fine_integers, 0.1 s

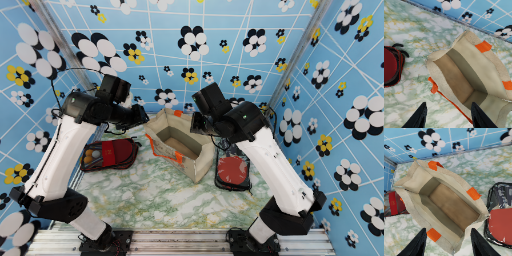R 318 -84 373, 63 23 -74, 3 -96 -27, 56. L 363 151 347, 54 -21 -81, 14 -93 33, 54. Camera -46 -52 798, 64 0 -77, 0 -100 0
31812,-8425,37342,-27021,957,-9633,5587,36335,15150,34665,27291,3257,7772,5353

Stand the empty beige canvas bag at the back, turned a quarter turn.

29215,-9631,36003,-27456,5154,-11158,5708,39337,15343,35651,26927,-1575,9008,5442
